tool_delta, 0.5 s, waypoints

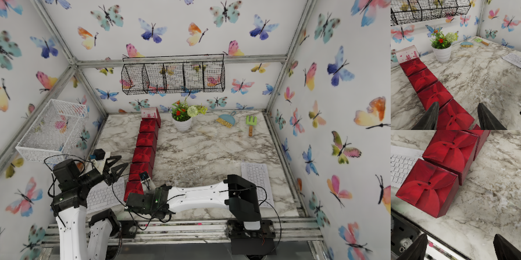R -201 748 250, -33 80 49, 87 6 50, 81. L -321 632 348, 63 27 73, 76 0 -65, 50. Camera 893, -2 78 63, 100 3 0

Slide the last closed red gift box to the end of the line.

done
